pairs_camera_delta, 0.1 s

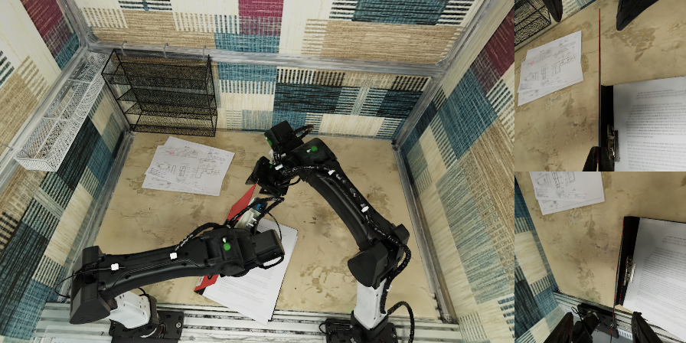R -4 39 828, -54 34 77, 78 53 32, 46. L -48 144 794, -3 -26 97, 86 48 16, 2. Camera 967, 3 -57 -82

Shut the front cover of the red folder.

R: grip=-1 | L: position x=-11 y=+5 z=+2 rotation rx=-0.3 ry=-3.6 rz=-0.6 grip=-2
